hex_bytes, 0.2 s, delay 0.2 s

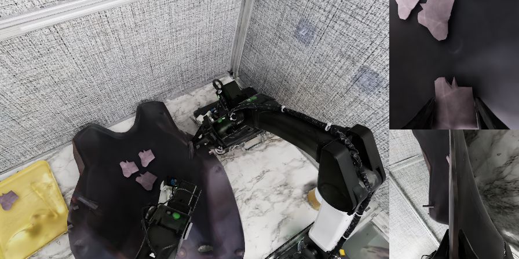R -9 573 300, -83 47 -30, 54 81 -22, 11. L -127 683 119, -47 84 28, 86 50 -5, 50. Camera 752, -1 85 53, 100 1 0

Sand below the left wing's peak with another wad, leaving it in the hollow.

800800800800800800FCB7506D17E28F978F90DE32
